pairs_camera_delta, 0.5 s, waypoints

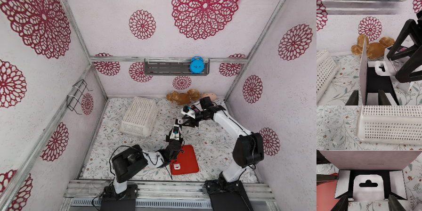R 174 105 877, -75 33 57, 18 -73 66, 50. L 112 152 854, 19 -71 68, 98 15 -12, 26. Camera 937, 0 -65 -76

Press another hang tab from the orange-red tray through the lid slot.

R: position x=-13 y=+0 z=+8 rotation rx=+0.8 ry=+1.0 rz=+0.1 grip=-7 | L: position x=+0 y=+1 z=+1 rotation rx=+0.0 ry=+0.0 rz=+0.0 grip=-26
